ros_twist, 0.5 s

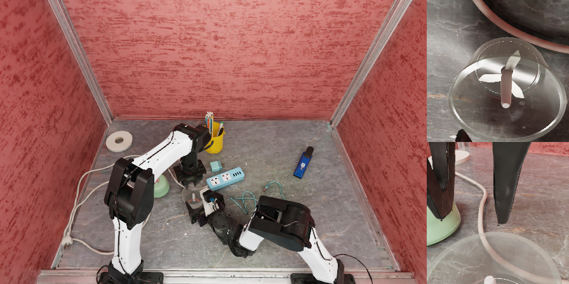R 276 101 63, 82 56 -15, 56 -83 -4, 95. L 303 131 116, -13 1 -99, 39 -92 -6, 30. Camera -127 56 885, 64 -1 -77, 0 -100 1

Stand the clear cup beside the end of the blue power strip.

right_twist: {linear: {x: 0.000, y: -0.001, z: 0.000}, angular: {x: -0.01, y: 0.00, z: 0.00}}
right_gripper: {position: 0.096}
left_twist: {linear: {x: 0.000, y: 0.000, z: 0.000}, angular: {x: 0.00, y: 0.00, z: 0.01}}
left_gripper: {position: 0.030}
